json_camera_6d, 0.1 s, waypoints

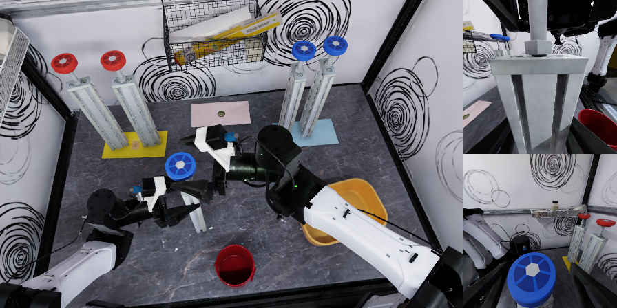R -96 19 554, -100 -4 5, 6 -86 51, 91. L -95 95 675, 96 -27 10, 28 84 -47, 61. Camera 865, -1 -50 -87
{"right": {"position": [-0.096, 0.019, 0.554], "rotation": [-0.021, -0.508, -0.861, 0.059, -0.860, 0.506], "gripper": 0.091}, "left": {"position": [-0.095, 0.095, 0.675], "rotation": [-0.045, -0.480, -0.876, 0.278, 0.836, -0.472], "gripper": 0.061}}

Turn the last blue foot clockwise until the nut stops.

{"right": {"position": [-0.097, 0.022, 0.545], "rotation": [-0.007, -0.497, -0.868, -0.162, -0.856, 0.491], "gripper": 0.093}, "left": {"position": [-0.092, 0.098, 0.677], "rotation": [-0.038, -0.484, -0.874, 0.269, 0.838, -0.475], "gripper": 0.039}}
